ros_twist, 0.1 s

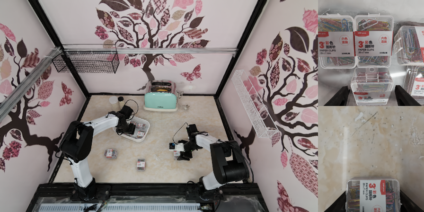R 210 -185 27, -3 49 -87, 100 1 -2, 68. L 360 151 45, 21 -4 -98, -15 -99 1, 68. Camera -117 -63 890, 64 0 -77, 0 -100 0

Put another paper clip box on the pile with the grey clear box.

right_twist: {linear: {x: -0.011, y: -0.002, z: -0.005}, angular: {x: -0.02, y: 0.06, z: 0.00}}
right_gripper: {position: 0.051}
left_twist: {linear: {x: 0.000, y: 0.000, z: 0.000}, angular: {x: 0.00, y: 0.00, z: 0.00}}
left_gripper: {position: 0.068}
